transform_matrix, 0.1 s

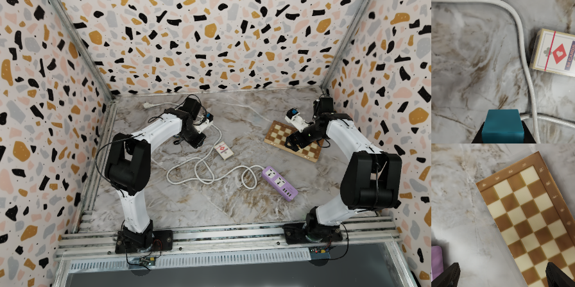R 342 -296 110, 36 23 -90, 53 -85 -1, 88. L 377 104 78, 22 -22 -95, -71 -71 0, 28. Camera -155 40 879, 54 -1 -84, -5 -100 -2
right matrix: 0.770 0.526 0.361 0.342 0.472 -0.851 0.232 -0.296 0.429 -0.008 -0.903 0.110; gripper: 0.088
left matrix: 0.672 -0.707 0.221 0.377 -0.673 -0.707 -0.217 0.104 0.310 -0.003 -0.951 0.078; gripper: 0.028

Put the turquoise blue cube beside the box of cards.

right matrix: 0.771 0.526 0.360 0.342 0.472 -0.851 0.232 -0.296 0.428 -0.009 -0.904 0.110
left matrix: 0.631 -0.751 0.197 0.374 -0.717 -0.661 -0.220 0.073 0.296 -0.002 -0.955 0.079; gripper: 0.018
